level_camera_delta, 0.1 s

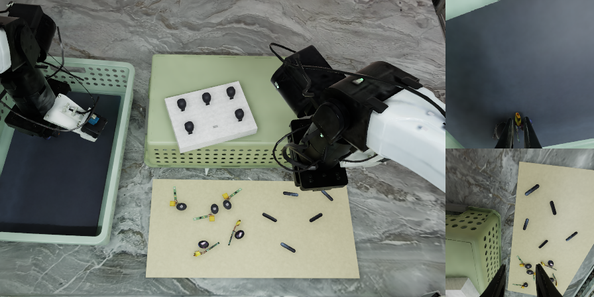R 163 595 253, 0 100 10, 11 10 -99, 33. L -269 678 360, 0 100 -1, -32 -1 -95, 11. Camera 712, 5 90 44, 100 -6 0

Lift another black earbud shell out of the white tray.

R501505499 L505474499501506500520
